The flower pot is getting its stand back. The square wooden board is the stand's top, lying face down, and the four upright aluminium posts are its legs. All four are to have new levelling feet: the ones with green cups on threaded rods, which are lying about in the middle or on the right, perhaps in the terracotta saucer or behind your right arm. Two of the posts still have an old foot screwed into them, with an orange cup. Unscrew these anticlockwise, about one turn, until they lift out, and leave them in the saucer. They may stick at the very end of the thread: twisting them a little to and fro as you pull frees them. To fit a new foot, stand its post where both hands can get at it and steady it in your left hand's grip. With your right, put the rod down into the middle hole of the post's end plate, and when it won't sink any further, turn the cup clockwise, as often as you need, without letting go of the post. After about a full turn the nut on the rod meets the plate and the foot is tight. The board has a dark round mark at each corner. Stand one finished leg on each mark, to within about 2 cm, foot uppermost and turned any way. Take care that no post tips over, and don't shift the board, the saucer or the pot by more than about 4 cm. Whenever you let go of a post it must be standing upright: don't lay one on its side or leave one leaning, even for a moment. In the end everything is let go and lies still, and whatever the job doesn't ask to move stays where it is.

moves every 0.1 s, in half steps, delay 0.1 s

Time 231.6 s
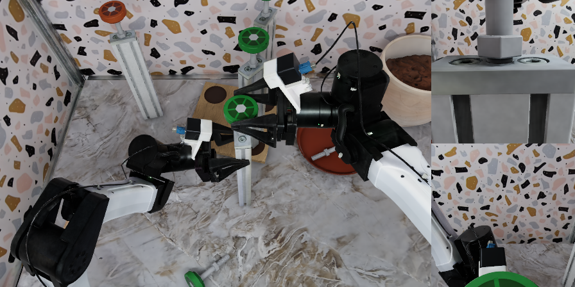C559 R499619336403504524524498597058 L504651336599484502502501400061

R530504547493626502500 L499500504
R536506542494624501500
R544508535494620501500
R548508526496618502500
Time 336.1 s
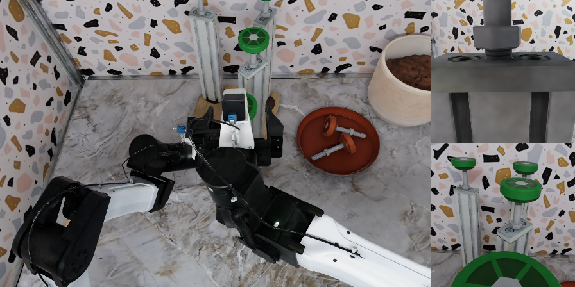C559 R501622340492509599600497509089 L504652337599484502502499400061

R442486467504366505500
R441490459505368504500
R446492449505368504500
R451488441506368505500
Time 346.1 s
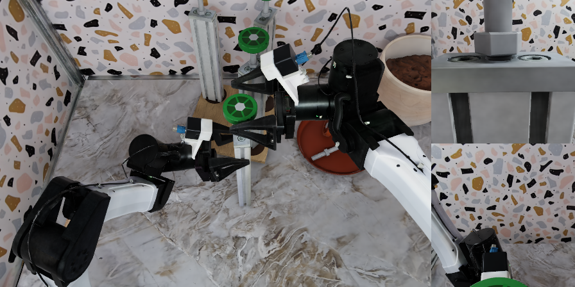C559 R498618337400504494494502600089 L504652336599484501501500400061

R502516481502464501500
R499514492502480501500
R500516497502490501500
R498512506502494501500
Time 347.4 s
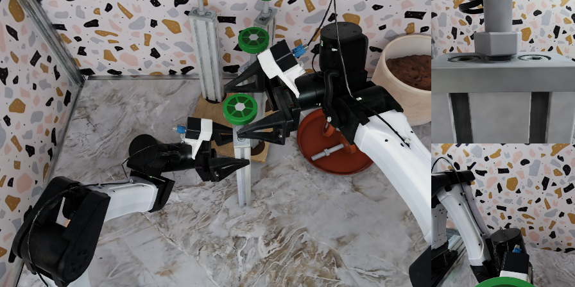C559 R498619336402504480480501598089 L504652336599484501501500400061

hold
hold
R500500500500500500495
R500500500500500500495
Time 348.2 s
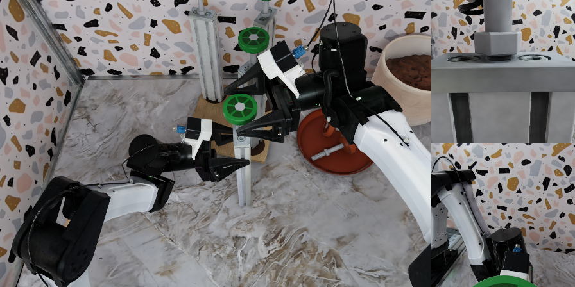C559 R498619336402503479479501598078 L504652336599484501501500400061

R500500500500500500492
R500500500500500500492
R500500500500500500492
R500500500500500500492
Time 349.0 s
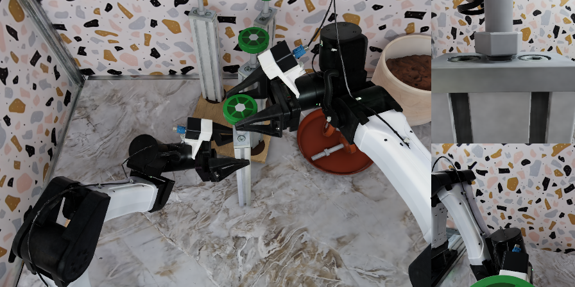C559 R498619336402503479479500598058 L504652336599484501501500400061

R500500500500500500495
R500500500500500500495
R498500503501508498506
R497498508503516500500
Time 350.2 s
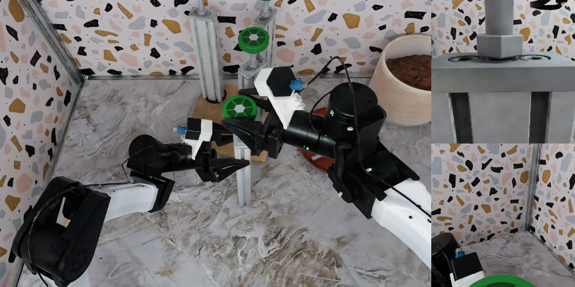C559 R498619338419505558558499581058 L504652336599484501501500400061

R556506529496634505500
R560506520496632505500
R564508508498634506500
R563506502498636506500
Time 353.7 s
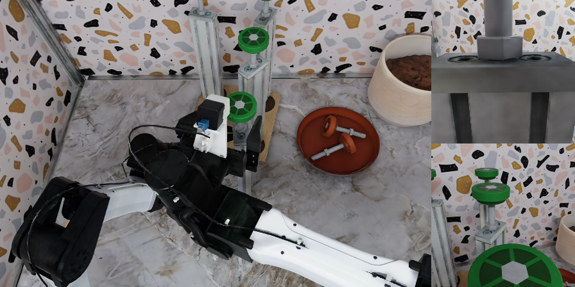C559 R497622337536504593593498464086 L504651338599484504503498400061

R530482517502506504500 L500502490504504501490
R523480512502504504500 L500500490504504501490
R506478489500490503500 L500502490504504501490
R496474472500478503500 L499502492504504501490
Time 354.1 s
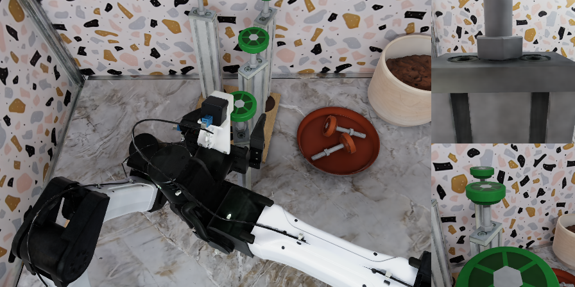C559 R499622339538504592592498462086 L504651338599484504504498400061

R494466441500462500500 L499502492504504501490
R492458417503452500500 L499502492
R505450399502446501500 L499500492
R522446397502444501500 L499500494
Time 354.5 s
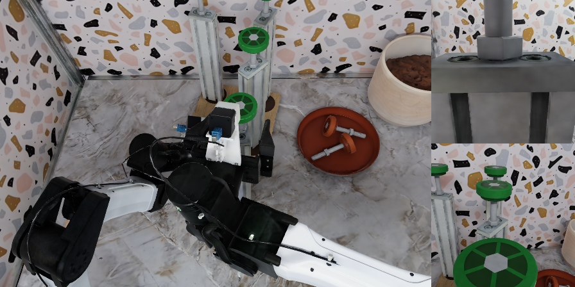C559 R500619328519506598598496481086 L504652337599484502502499400061

R562450424497456500500
R588460449492466494500
R606480485489474492500
R616504512484476488500
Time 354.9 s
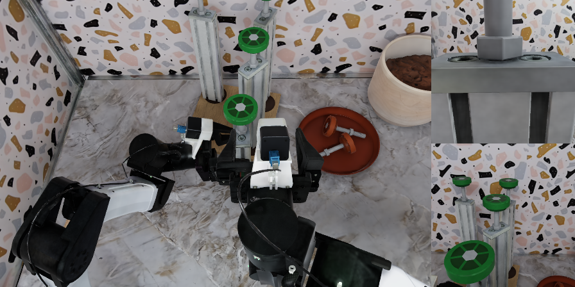C559 R515608318501506600600501499086 L504652337599484501501499400061

R616528535481480488500
R606538542482478491500
R597548540483480492500
R592550537484480495500
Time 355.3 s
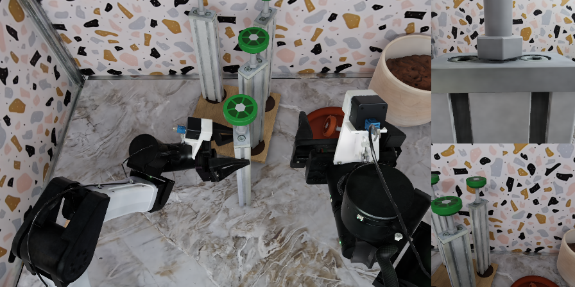C559 R541609326502513599600500498086 L504652336599484501501500400061

R591546525488482496500
R594540518491484498500
R585534506494486498500
R580528500497486498500
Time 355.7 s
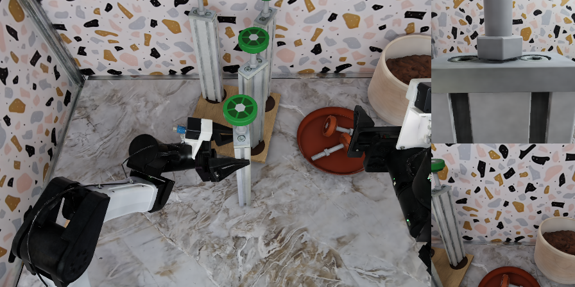C559 R563615330505519598600500495086 L504652336599484501501500400061

R561522498500488497500
R551520498501490498500
R528512499502490497500
R517506500504492498500
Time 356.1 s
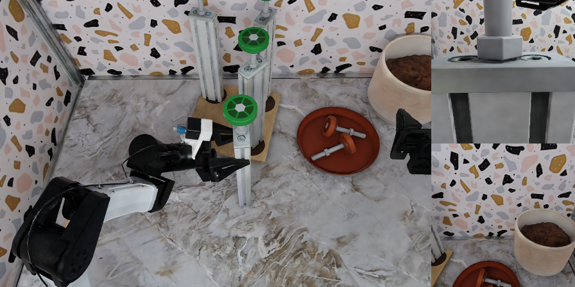C559 R577620329507522597600501493086 L504652336599484501501500400061

R506498499505494496500
R503494500505498496500
R497492500505498496500
R497492500505498496500
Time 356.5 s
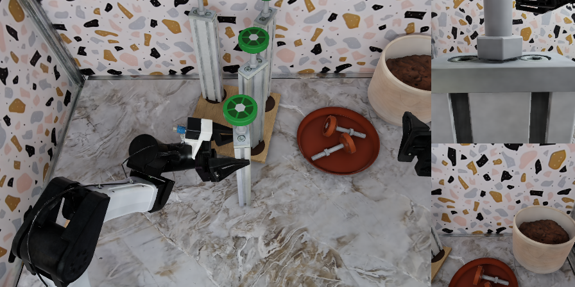C559 R578620329506522597600501493086 L504652336599484501501500400061

R497492500505498496500
R497492500507498498500
R497492500507498498500
R497492500505498496500
R497492500505498496500
R499492502505498496500
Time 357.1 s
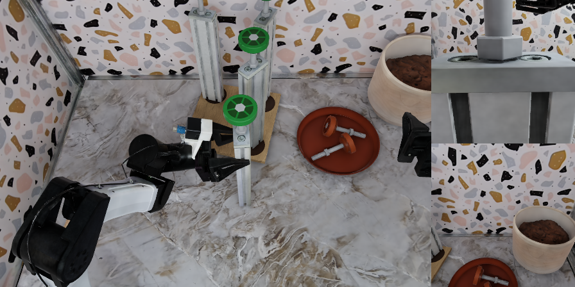C559 R578620329506521597600500494086 L504652336599484501501500400061

R499494502
R499496502
hold
hold
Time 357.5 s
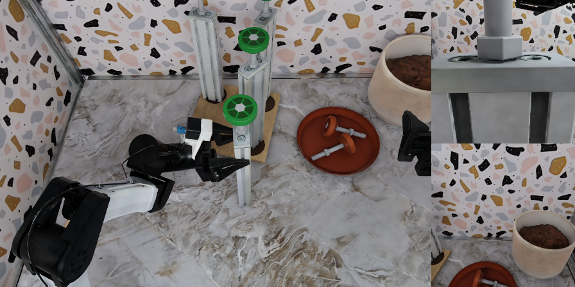C559 R578619329506519598600499494086 L504652336599484501501500400061

hold
hold
hold
L507502500499500502514
L513502502499500502506
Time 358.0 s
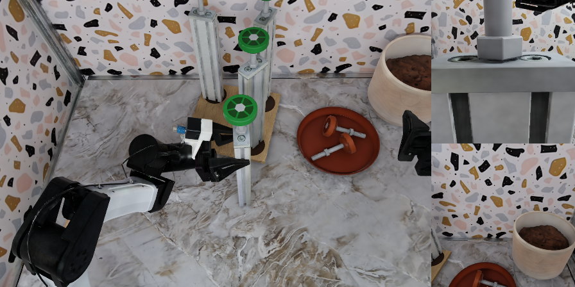C559 R578619329506519598600499494086 L504652336599484501501500400061

L510500503499500502505
L509498502
L508496503
L506494502
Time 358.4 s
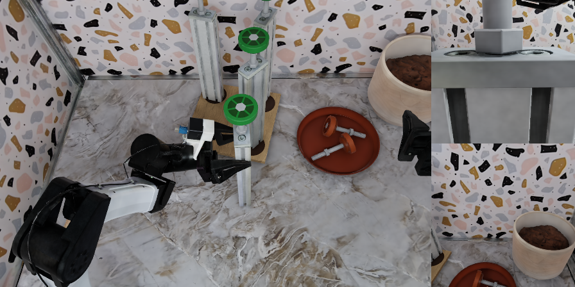C559 R578619329506519598600499494086 L505652337599485502502499400066

L506494502
L505492504
L503492502
L502492504
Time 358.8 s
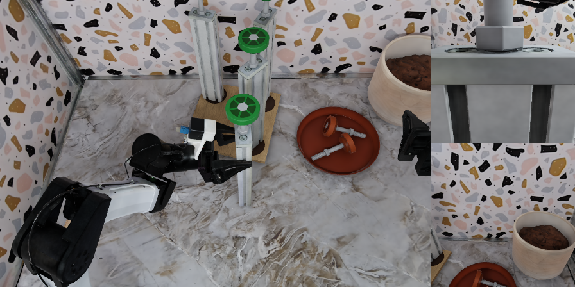C559 R578619329506519598600499494086 L505652337599485502502499400066

L502496501
hold
hold
hold
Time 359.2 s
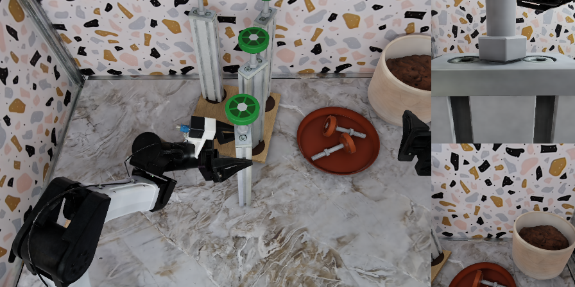C559 R578619329506519598600499494086 L505652337599485502502499400066

L500500500501500498460
L500500500501500498460
L499500502500500500460
L499500502501500498460
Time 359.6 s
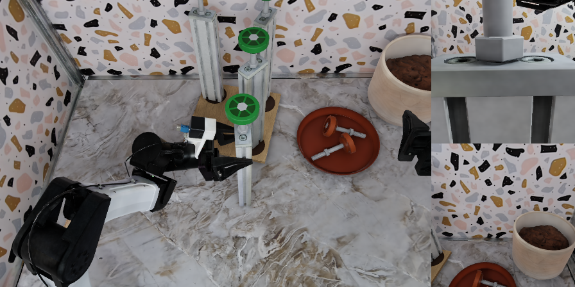C559 R578619329506519598600499494086 L505652337599485502501499400060

L499500502501500498460
L496466499514496491490
L491432498528492483490
L486392495536490479490
L482350491545488474490
L474320488546484472490
L464292485547482470490
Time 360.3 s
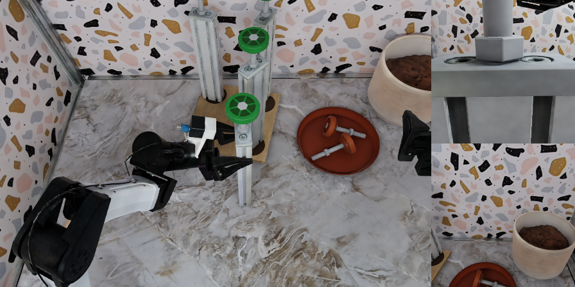C559 R578619329506519598600499494086 L506650337599485502502499400061

L437284478549474472490
L416292475549466472490
L387324481545454474490
L369360485540444477490
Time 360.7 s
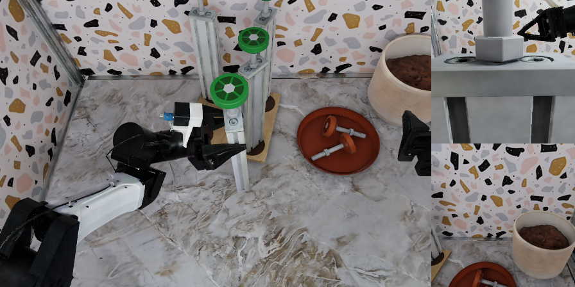C559 R578619329506519598600499494086 L498630335597478509512510401061

L369398495534438478490
L378412506531436478490
L399410532535436476490
L412402551538436476490
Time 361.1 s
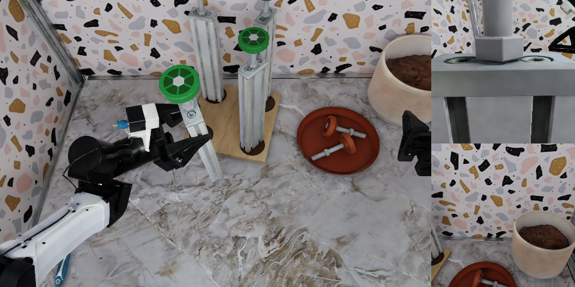C559 R578619329506520598600499494086 L482627338591476534537510408061

L424384578542434474490
L431372596545434474490
L439362612546436472490
L440352617548436469490
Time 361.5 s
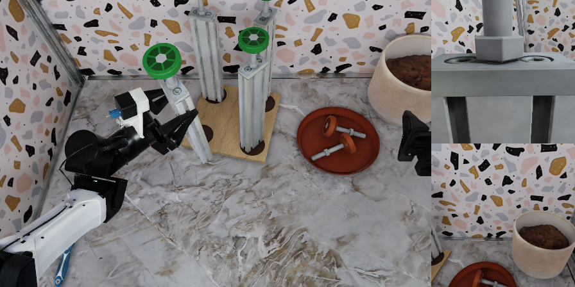C559 R578619329506520598600499494086 L476626355578473556560509420061

L446348602550440467490
L452344584551444468490
L463344550554456471490
L476342519558468473490
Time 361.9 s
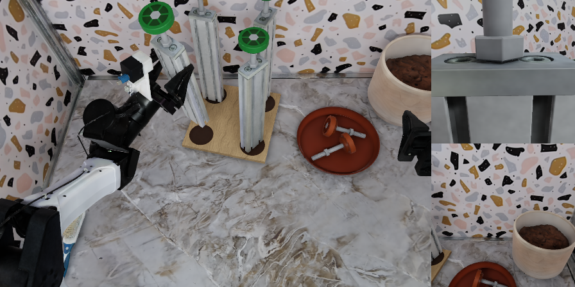C559 R578619329506520598600499494086 L472625379559469574579505439061

L481344488558480476490
L486344469560486477490
L482342454560492480490
L481336446562494481490
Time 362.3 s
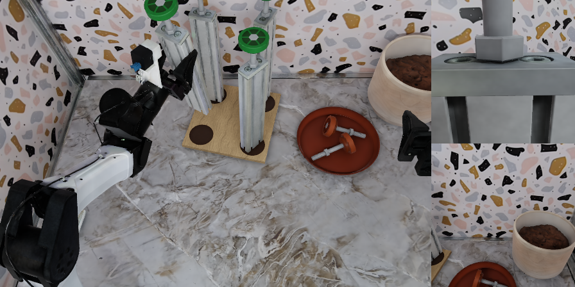C559 R578619329506520598600499494086 L473628385553469579584503445061

L478330439563496482490
L476326435563496482490
L476324435563498482490
L477324433563498482490
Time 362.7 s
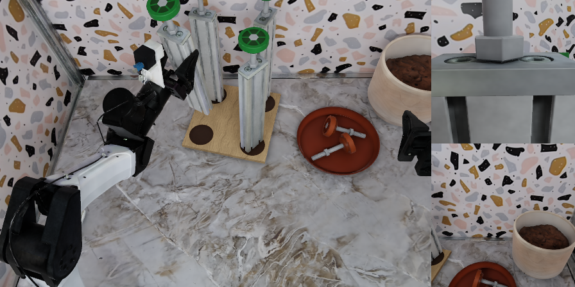C559 R578619329506520598600499494086 L473628386552469579584503446061

L477340433566498482490
L479364434565498483490
L479394437559498484490
L482428447548498486490
